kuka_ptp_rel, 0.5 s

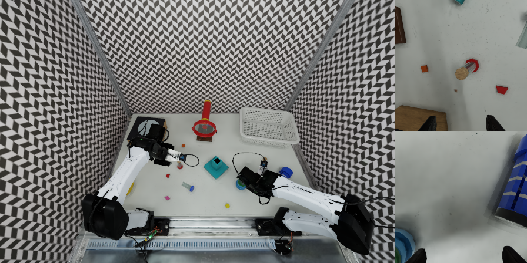R joints 47 66 37 -59 34 64, 180 -247 74, 42 -36 -84, -35 -91 21, 74. L joints -14 75 67 -59 12 89, 280 203 168, 29 -29 -91, -91 20 -36, 50. Camera -118 68 881, 62 0 -79, 0 -100 0

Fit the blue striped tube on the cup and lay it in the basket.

R: PTP_REL {A1 0.53, A2 7.33, A3 -8.13, A4 0.51, A5 10.02, A6 20.54}
R: GRIP(75.3)
L: PTP_REL {A1 0.08, A2 0.08, A3 0.10, A4 -0.01, A5 0.04, A6 0.04}
L: GRIP(50.3)
